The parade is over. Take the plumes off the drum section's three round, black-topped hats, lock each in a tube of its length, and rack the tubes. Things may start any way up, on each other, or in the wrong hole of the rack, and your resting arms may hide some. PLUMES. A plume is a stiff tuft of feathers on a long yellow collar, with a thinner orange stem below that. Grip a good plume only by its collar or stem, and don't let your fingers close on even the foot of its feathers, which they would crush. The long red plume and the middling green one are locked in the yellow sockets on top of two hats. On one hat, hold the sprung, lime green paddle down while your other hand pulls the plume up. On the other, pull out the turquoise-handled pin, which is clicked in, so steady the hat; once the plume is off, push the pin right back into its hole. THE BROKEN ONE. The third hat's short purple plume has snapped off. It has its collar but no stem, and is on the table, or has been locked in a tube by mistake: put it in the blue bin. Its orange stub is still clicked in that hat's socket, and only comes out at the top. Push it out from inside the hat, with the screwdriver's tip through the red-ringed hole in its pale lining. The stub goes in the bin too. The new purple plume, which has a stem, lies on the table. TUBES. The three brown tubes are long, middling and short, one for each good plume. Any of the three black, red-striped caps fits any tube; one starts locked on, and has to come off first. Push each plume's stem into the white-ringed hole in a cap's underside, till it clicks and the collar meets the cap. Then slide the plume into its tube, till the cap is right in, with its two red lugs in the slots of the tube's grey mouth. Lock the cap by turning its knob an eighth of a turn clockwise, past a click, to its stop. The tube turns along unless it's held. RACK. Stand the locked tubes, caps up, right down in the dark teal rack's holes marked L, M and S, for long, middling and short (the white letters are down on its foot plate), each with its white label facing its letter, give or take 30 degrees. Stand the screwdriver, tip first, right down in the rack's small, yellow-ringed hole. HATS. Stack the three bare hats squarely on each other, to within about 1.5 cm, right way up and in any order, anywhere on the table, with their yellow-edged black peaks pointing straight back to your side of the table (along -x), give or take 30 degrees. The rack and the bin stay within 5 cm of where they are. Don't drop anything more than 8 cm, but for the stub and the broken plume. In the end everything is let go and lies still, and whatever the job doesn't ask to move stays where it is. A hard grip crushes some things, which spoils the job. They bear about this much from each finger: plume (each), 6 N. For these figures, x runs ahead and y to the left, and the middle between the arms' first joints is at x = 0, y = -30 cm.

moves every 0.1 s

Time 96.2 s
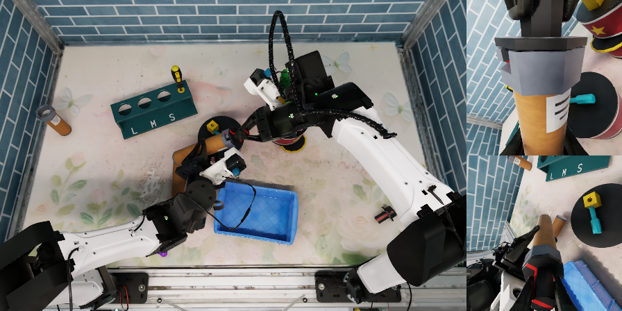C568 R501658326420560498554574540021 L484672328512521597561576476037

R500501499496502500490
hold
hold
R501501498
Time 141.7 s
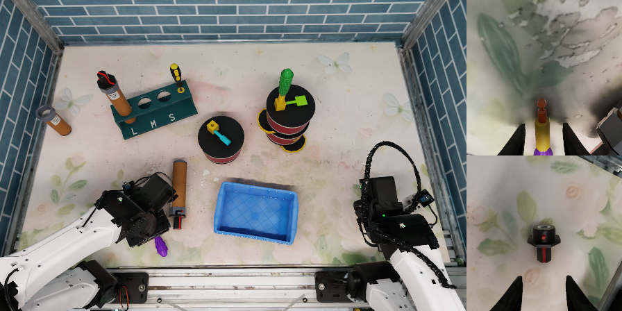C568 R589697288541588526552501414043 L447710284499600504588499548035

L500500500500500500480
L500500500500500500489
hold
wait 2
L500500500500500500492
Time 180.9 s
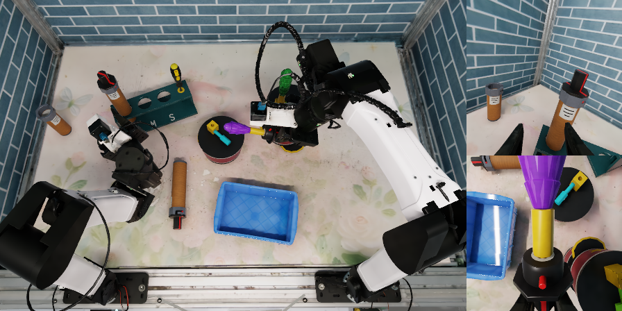C568 R521663328455589503500496600020 L424665343440495580578475557043

R451493511501493519490 L534485475505513497500
R452492509500493520490 L533486474505512497494
R452491508500493520490 L533486474504513498494
R453490508500493520490 L532487473504512499500
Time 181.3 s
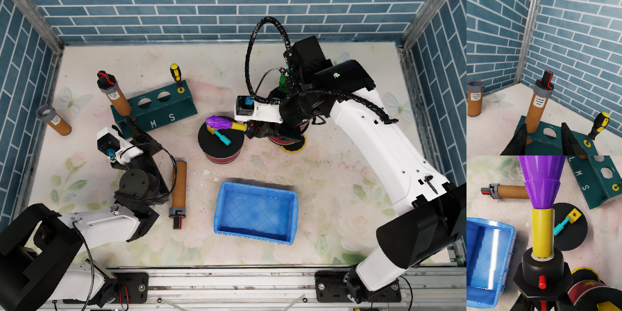C568 R510661330441581501495495600020 L436659335454491588585468541036

R453489506499492520490 L531488472503512500500
R454488505499492520490 L531488472502512500500
R456488504498491520490 L530488471502513500500
R457489502498490520490 L529487471502513500500
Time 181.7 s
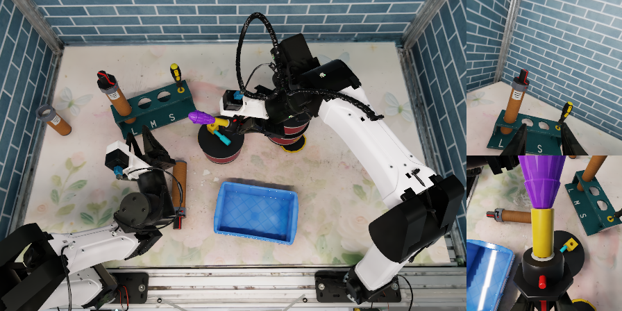C568 R499658331430571497489493599020 L448653327469487594590463524036

R458489500497489520490 L530490472501513501500
R459489499497489519490 L529491474501512502500
R459490496497488519490 L528492475501513502500
R461490495498487518490 L526493477501512503500
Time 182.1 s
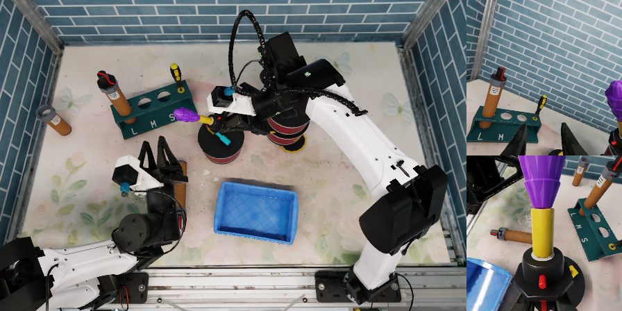C568 R489656331421560489481493598020 L459648319485484597591460508036

R465492494498488516490 L522493480501511503500
R470493495498489514490 L518496484501509503500
R473495494499489512490 L515497489501508503500
R475497494499490511490 L514497492501508503500
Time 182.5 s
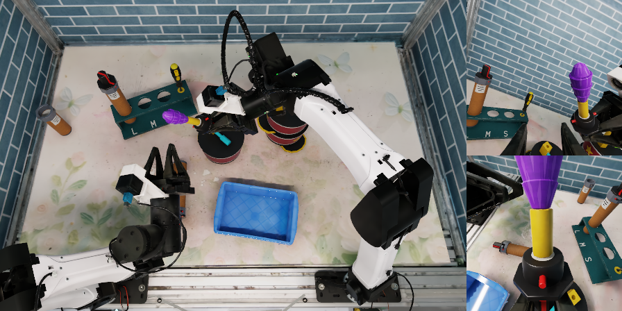C568 R483654329417552482474492596020 L464646314493482598591459499036

R477498493500490510490 L514497494501508503500
R479500494500491509490 L515497495502509503500
R480499495500491508490 L516498496501509504500
R481500496500492508490 L516498496501509504500
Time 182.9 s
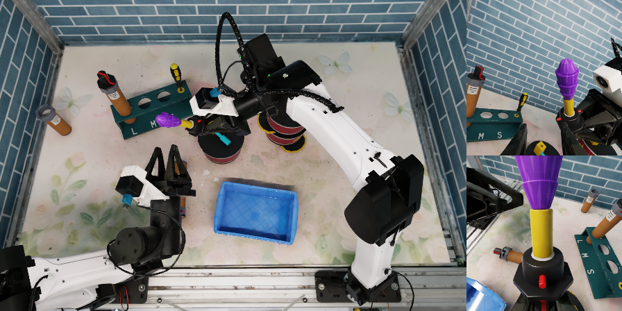C568 R479653328415548477469490595020 L466644314498480598591458494036

R482501495500492508490 L516498496501509503500
R483502494500492507490 L517498496502509503500
R485502495500493506490 L515499497501507503500
R488502497499494505490 L513500497501506503500
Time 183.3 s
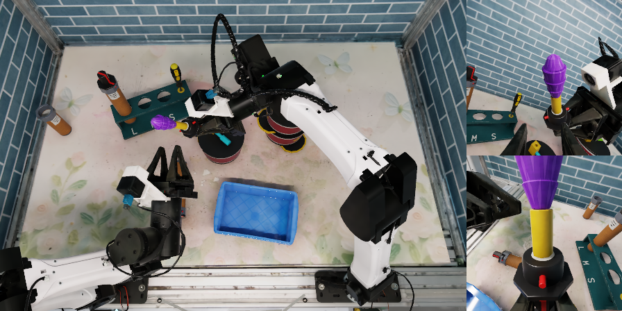C568 R476653327415546474466488593020 L468643313502479598590459489036

R490502498499496505490 L511501498500505503500
R492502498499496504490 L510501498500504503500
R492503498498496504490 L509501498500504503500
R492503497498496504490 L509501498500504503500
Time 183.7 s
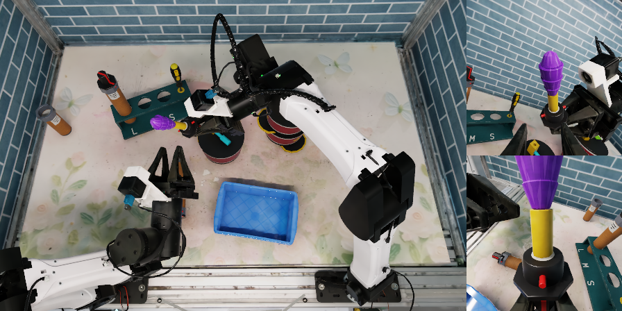C568 R475653327415544473464488593020 L469643313504478598590459487036

R493503498499497503490 L507501498500503502500
R495501499500498502490 L505500499
R498499499 L502500500
hold
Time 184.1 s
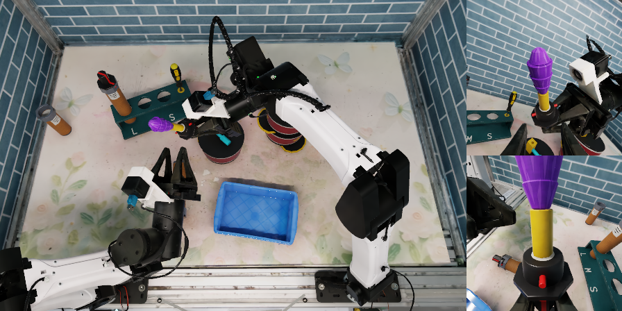C568 R474654326414542471463488592020 L470643312506478597591461485036

hold
hold
hold
L500498509
L500496517501499499500
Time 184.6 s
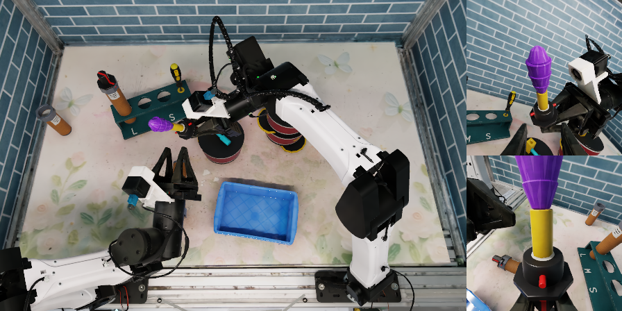C568 R474654326414542471462488592020 L471643313507478597590460485036

L500496516
L501499516500500499500
L502500514
L502499516
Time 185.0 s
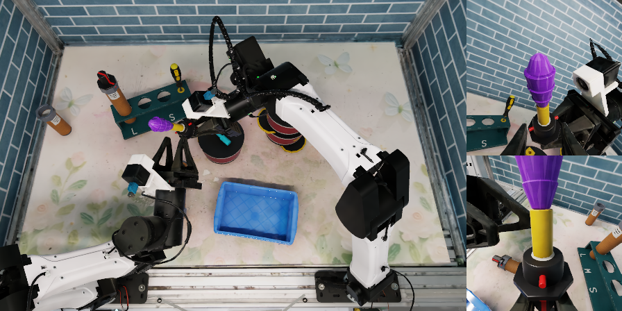C568 R474654326414542471462488592020 L470641318506477597590459485036

L502500514500501499500
L502501510
L501501508
L500499509
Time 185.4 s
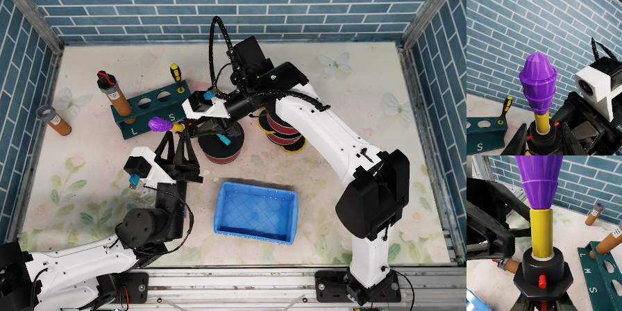C568 R474654326414542471462488592020 L471641321507477597589458484036

L499499509
L499499509
L499500507
L499500506
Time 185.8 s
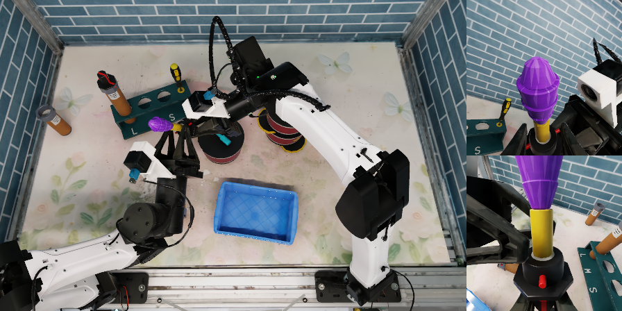C568 R474654326414542471462488592020 L471640323507477597589458484036

L499500505
L499501504
L498501503
L498500503
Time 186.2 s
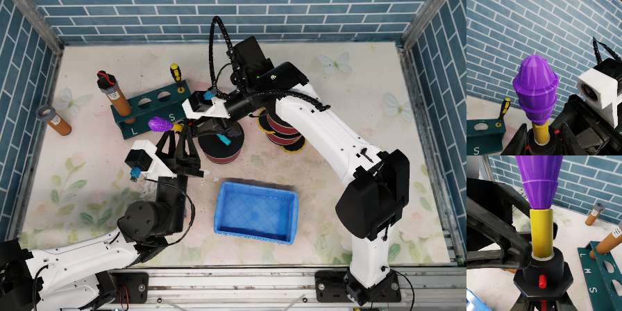C568 R474654326414542471462488592020 L472641324507478597589458483036

L497500502
L497500502
L497500502
L498500501
hold
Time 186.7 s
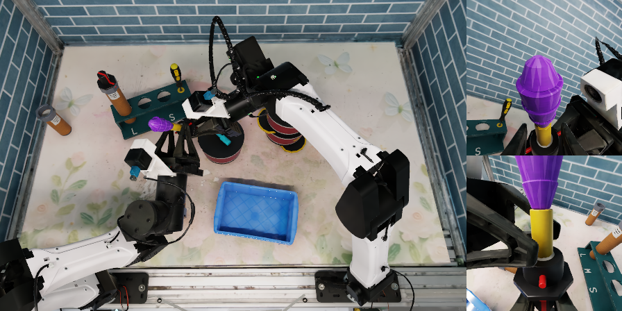C568 R474654326414542471462488592020 L471641324507478597590458484036

hold
hold
L499499500501499500483
L499499500501499500483
L499499500500499500491
